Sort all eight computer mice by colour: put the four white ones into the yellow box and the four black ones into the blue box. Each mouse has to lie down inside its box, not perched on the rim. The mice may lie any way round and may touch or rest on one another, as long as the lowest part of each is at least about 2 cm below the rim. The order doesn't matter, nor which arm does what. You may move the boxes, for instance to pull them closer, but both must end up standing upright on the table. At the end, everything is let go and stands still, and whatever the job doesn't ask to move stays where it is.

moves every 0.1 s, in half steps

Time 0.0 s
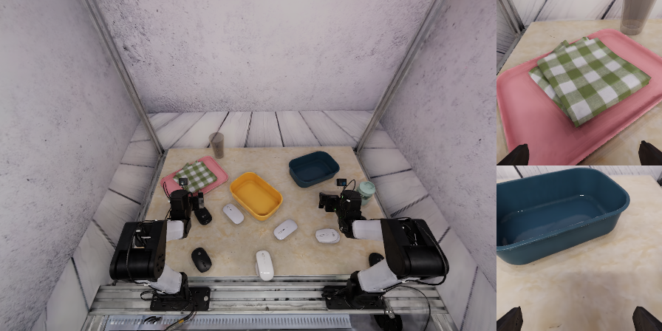C549 R592701381504548588600501495086 L432698382487546588599503513086

R498500491496508501500 L506502493496496499500
R496502482492514500500 L510502486490492497500
R492502467485528502500 L519504474483482495500
R493496457481538503500 L524498465477474494500
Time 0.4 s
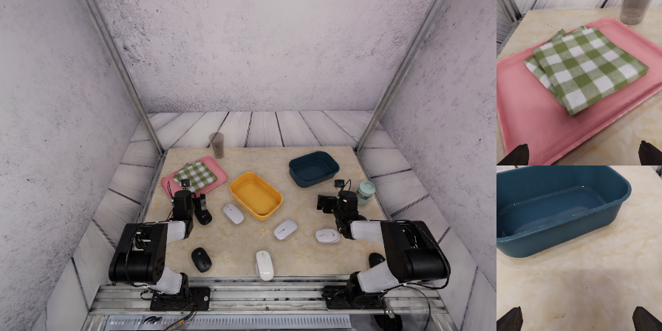C549 R589702378508552585600501490086 L435700380486552584599502515086

R497496448478548504500 L523494461475468493500
R507498444476556506500 L516496457473464493500
R512500441473560507500 L510506449469460492500
R513502437473562507500 L509512444465460491500
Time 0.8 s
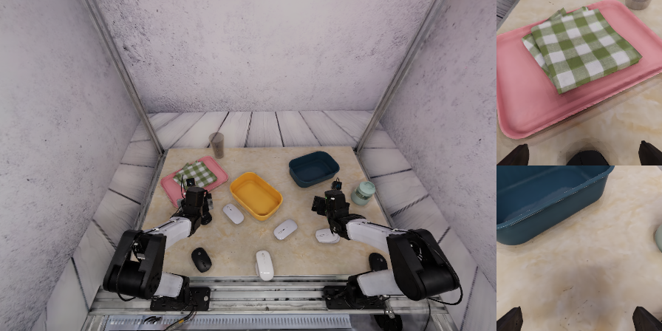C549 R586701371522562575596501471086 L441699375479562575596500527086

R514502433473562509500 L507510444467462491500
R513502429475562510500 L506506446471464492500
R514502425475562510500 L503504449475466493500
R512504423475560510500 L502502453477470494500
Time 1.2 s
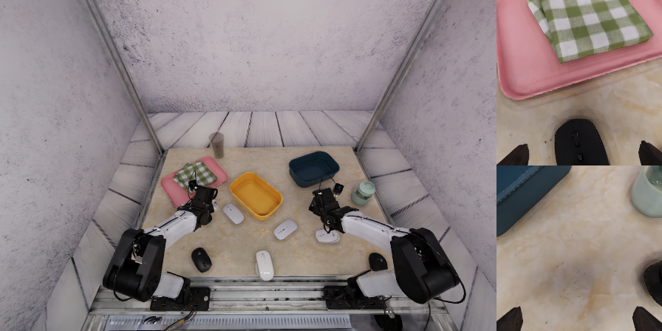C549 R584701364535572560585503448086 L445700370474573563592499540086

R511506422474560512500 L501502459479472494500
R509510420472560511500 L502502461481474495500
R507508419474560512500 L504506462480476497500
R505506419476558512500 L504506462480478497500
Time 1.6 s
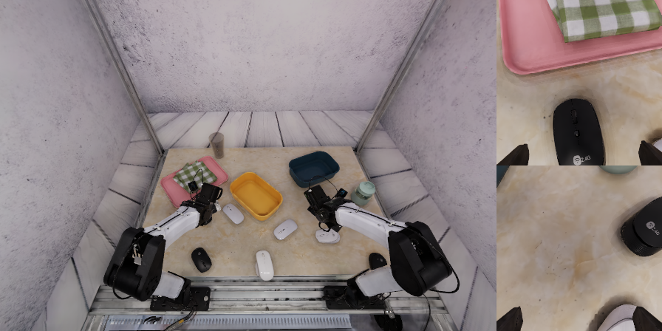C549 R582701356541581542568503427086 L447700366472579554587497549086

R503504418477556515500 L504506464482480497500
R499504417476556519500 L503504466482480497500
R503502436480542511500 L501502473486484498500
R500502440482538512500 L503502474486486498500
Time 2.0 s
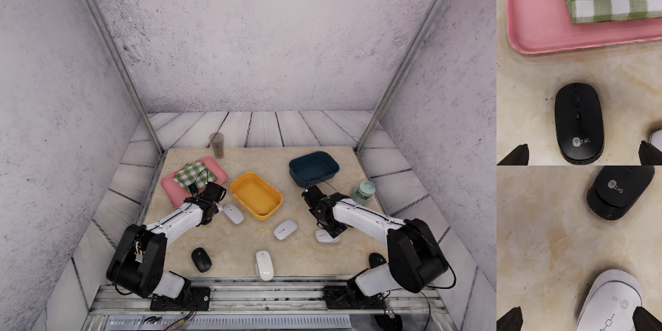C549 R581702349541587528551504414086 L449701363471583548584498555086

R499500444483534510500 L503502474486488498500
R496500445485532510500 L507502475486488498500
R499496456488524507500 L503502480490492499500
R500496461488522505500 L503502482490492499500
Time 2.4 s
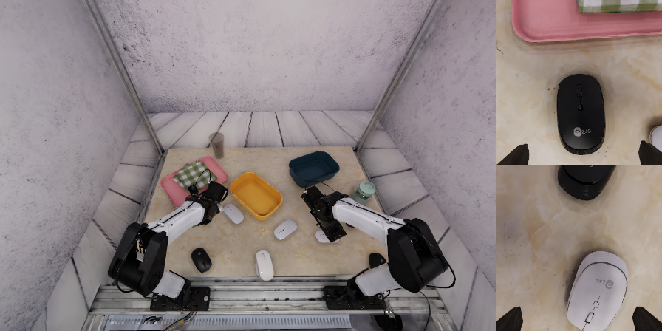C549 R580703343538591518537503407086 L449701361470585543580498560086

R500494463488520505500 L503502482490494499500
R500492463490520506500 L505500483490494497500
R500492463490518506500 L507500483490494497500
R500492463490518506500 L507500483490494497500
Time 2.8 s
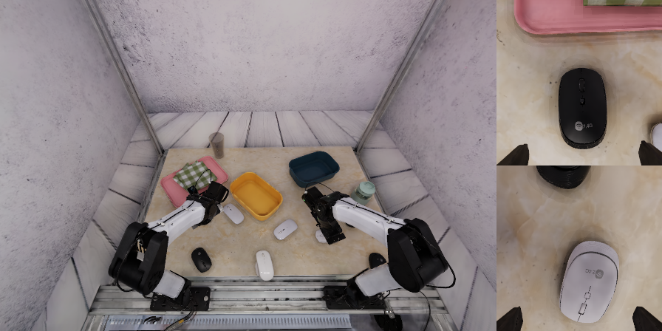C549 R579703340536593513529502404086 L450701360471587540578498562086

R501490465491516504500 L505500483490496499500
R504488470493512502500 L502500484492496500500
R507486475494508498500 L501500488491498502500
R508486479494506498500 L501498490493498502500
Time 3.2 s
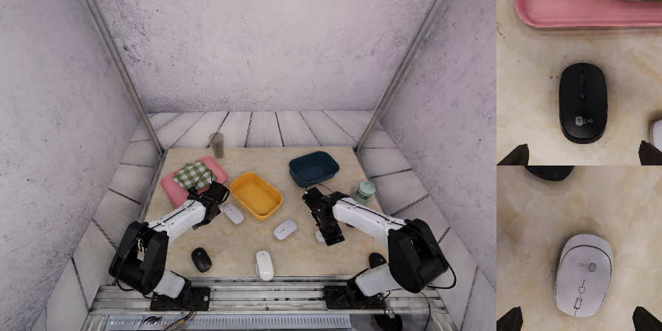C549 R578704339534594510524502403086 L451701359471588538577498563086

R508488479495504497500 L500498492493500502500
R509488482495502497500 L500498492
R509486482493502496500 L500498494
R509488484495500497500 L500500494
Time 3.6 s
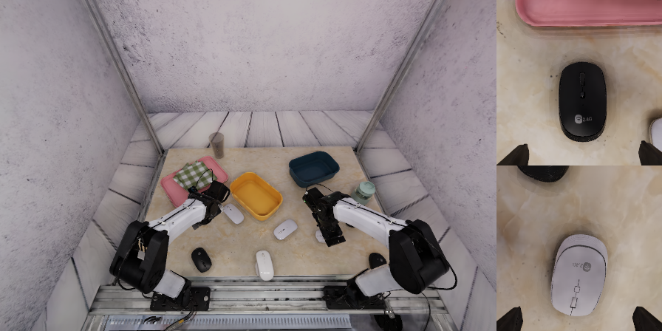C549 R579703338534594508523500403086 L451701358471588537577499563086

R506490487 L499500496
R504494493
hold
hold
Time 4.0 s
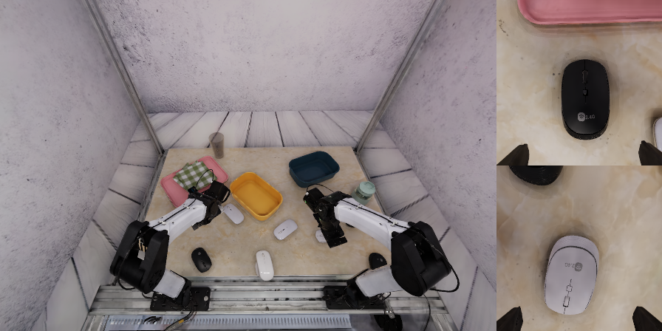C549 R579702336535594507523499403086 L451701358470588536577500563086

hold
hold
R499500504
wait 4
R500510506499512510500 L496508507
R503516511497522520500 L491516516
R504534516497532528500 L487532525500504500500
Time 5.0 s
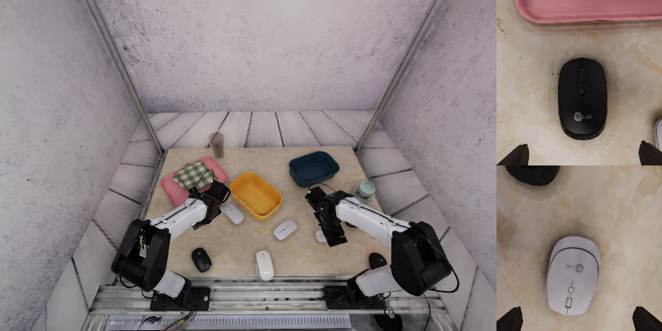C549 R580702337531595505517500401086 L451702358470589535577501563086

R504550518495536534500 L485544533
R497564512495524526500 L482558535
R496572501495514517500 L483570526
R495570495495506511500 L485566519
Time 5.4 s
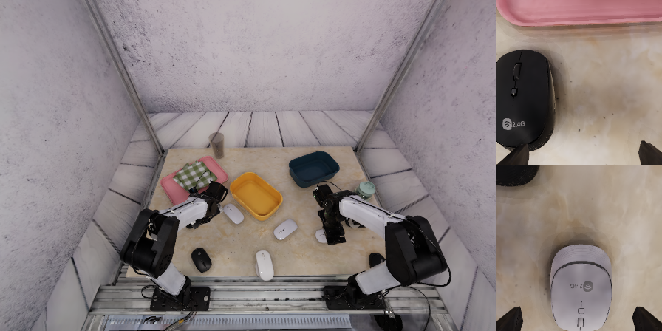C549 R582710339522598500505499400086 L448711363470589535578502563086

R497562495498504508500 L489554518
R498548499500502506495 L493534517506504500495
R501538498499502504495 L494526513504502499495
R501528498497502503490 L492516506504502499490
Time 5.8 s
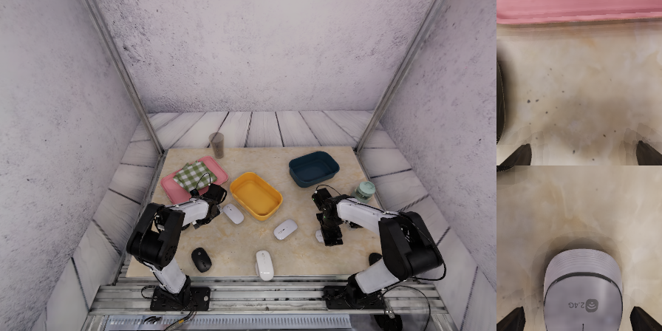C549 R581715340520598501504500400082 L448716365471589536578500562082

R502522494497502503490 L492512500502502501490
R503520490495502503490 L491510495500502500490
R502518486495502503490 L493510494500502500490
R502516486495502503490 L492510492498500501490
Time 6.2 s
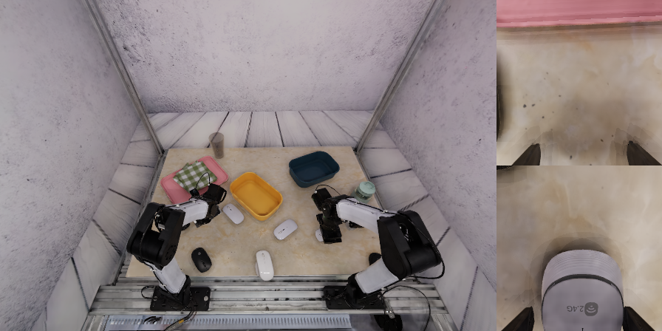C549 R581715340520598502504501400068 L448716366472588537579499562067

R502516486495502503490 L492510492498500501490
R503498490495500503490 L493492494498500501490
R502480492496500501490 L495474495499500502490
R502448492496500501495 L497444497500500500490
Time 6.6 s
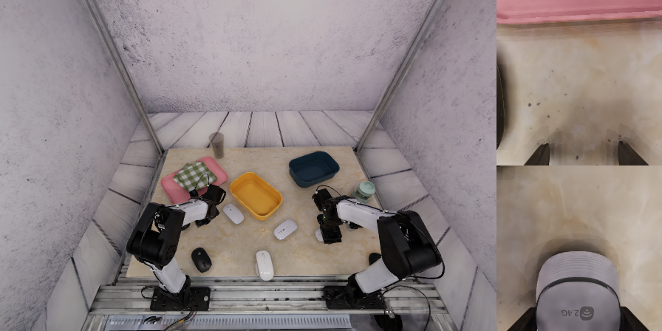C549 R581716339519598500503500400061 L447717364471589536579501562051

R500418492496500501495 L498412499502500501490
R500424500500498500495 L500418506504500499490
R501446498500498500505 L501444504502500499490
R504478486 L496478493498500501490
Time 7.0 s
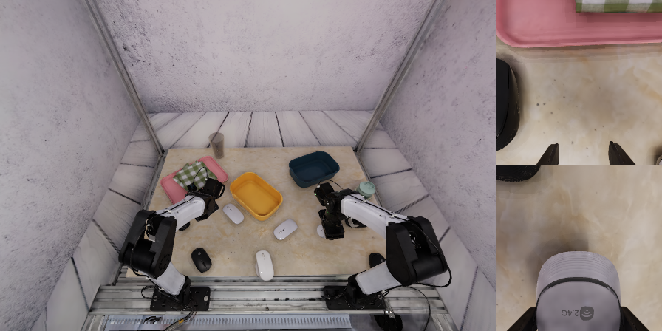C549 R581708341518598501503501400061 L447707367472588539579497562038

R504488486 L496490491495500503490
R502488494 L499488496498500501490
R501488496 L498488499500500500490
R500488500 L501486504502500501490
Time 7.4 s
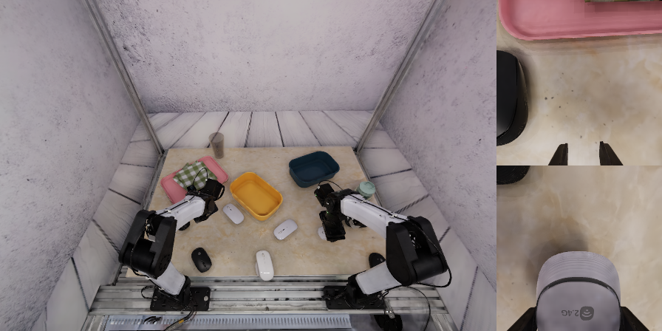C549 R582707338519598498503497400061 L447708364471589535579501562022

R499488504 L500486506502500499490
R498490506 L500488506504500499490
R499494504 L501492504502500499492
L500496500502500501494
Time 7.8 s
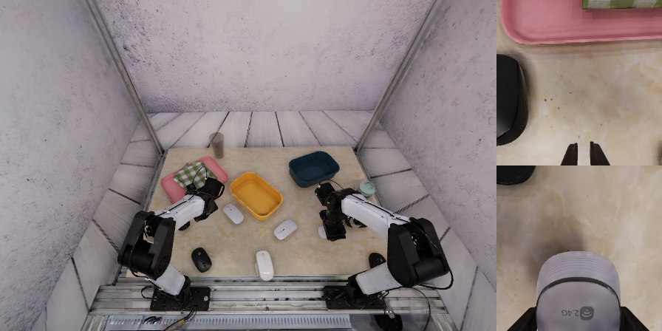C549 R581706339519598499504498400061 L447706365471588537579500562007

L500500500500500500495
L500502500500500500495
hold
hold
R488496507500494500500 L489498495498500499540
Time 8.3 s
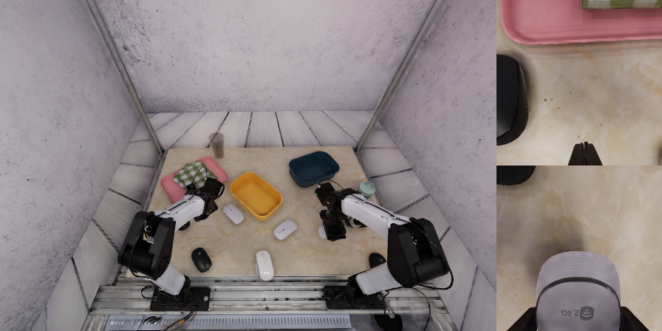C549 R581706339519598499504498400061 L447706365471588537579500562006

R477492515500486500500 L478494490497500497540
R455484529500470500500 L462490481495500495540
R439482535498458499500 L451492472491500494540
R432486538494452498500 L451500466489502495540
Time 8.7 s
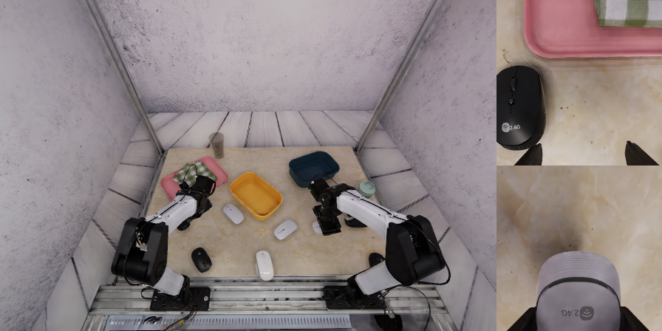C549 R574702344518598505519502402061 L440702365472589537577498564072

R432488536493450496500 L458510464485504496522
R432488536491450495500 L468514465485506496505
R433488534491448494500 L473514468487506494500
R433488534491448494500 L477514471489506495500
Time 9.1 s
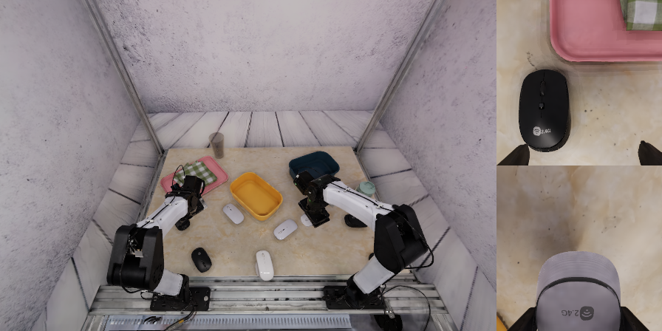C549 R562698351516598509544501410061 L433702361474591533577499564085

R435488534491446494500 L478512473489506495500
R435490534491446494500 L480512474489506495500
R434490536491446494500 L480512474489504495500
R432496536492446492500 L480510474489504495500
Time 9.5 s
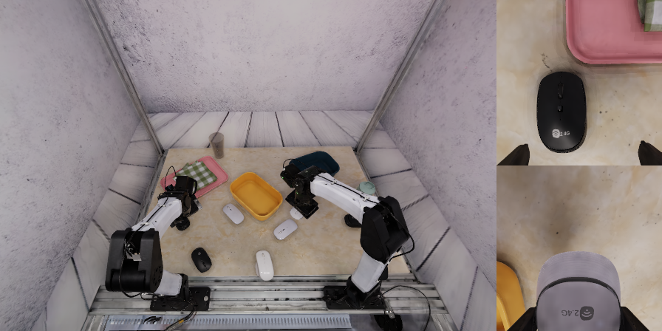C549 R552694357514598512563500423061 L429701360475592531577499564085

R431502535494444492500 L480510474491504495500
R431508535494444492500 L480510476491504494500
R430514537494442492500 L480510476491504494500
R429516541494442492500 L489512480491504495500
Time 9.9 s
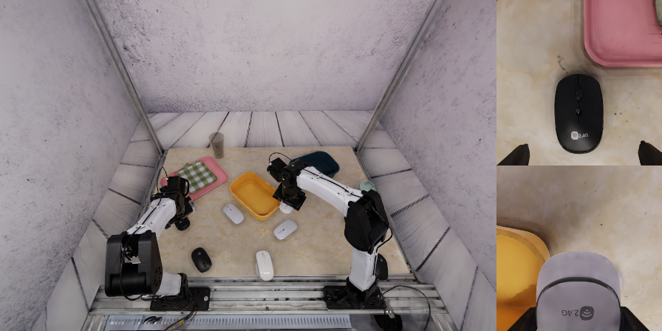C549 R538692365511598515584499446061 L424701357477593528577499564085

R428518543494442492500 L500514484493506496500
R452518526494458492500 L507512489495506497500
R455520521495462495500 L506512491497504497500
R460520518493464494500 L505512491
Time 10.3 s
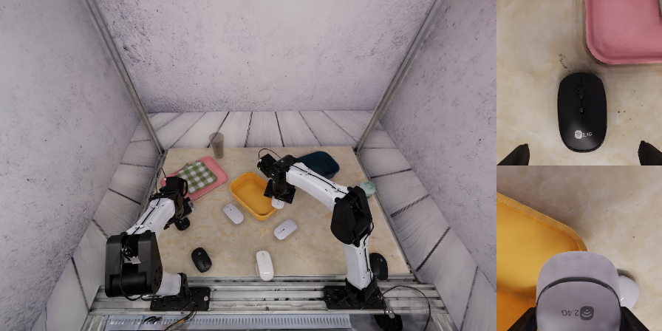C549 R531691370510598517593497463061 L424701357478593528578500563085

R452520524495464495500 L505512491
R462522517495472497500 L504510493
R468526510495476497500 L503506497
R473524507495480497500
